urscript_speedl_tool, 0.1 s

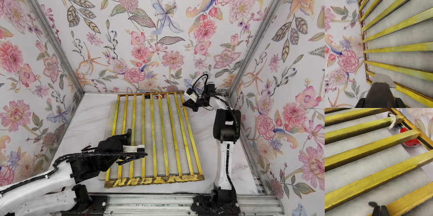R 159 744 683, -81 50 31, 36 0 93, 0. L -149 631 361, 32 46 83, -5 88 -47, 33. Camera 842, 1 75 66, 100 -1 0

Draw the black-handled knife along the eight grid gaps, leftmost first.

speedl(in_tool([0.001, 0.003, 0.001, 0.00, 0.00, 0.00]), a=5) # right
rq_move(255) # right
speedl(in_tool([-0.054, -0.032, 0.117, 0.06, -0.06, 0.01]), a=5) # left
rq_move(255) # left
